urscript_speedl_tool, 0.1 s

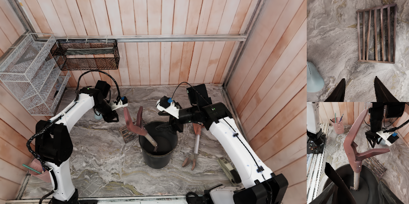R 21 578 378, -85 50 14, 15 -1 99, 67. L -217 764 523, 29 95 15, 50 -1 -87, 46. Camera 884, -1 77 64, 100 1 0

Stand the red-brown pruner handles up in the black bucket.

speedl(in_tool([0.007, 0.003, 0.001, 0.00, 0.00, 0.00]), a=5) # right
rq_move(70) # right
speedl(in_tool([0.000, 0.000, 0.000, 0.00, 0.00, 0.00]), a=5) # left
rq_move(128) # left
